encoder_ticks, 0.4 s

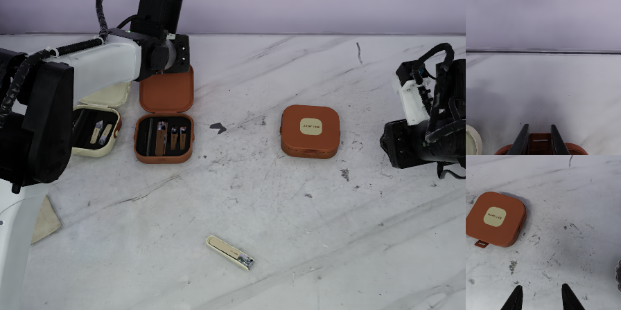R joints 4 82 47 -16 -7 -9, 368 -259 108, 61 16 -78, 25 -97 0, 38. L joints -19 137 107 -14 -15 -13, 606 140 75, 74 2 -67, 2 -100 0, 21. Camera -119 -3 724, 59 1 -80, 1 -100 -1
2089,2979,2582,1868,1968,1951,38,1833,3610,3270,1891,1873,1896,21

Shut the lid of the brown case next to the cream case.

2089,2979,2582,1868,1968,1951,39,1825,3576,3246,1920,1858,1900,14
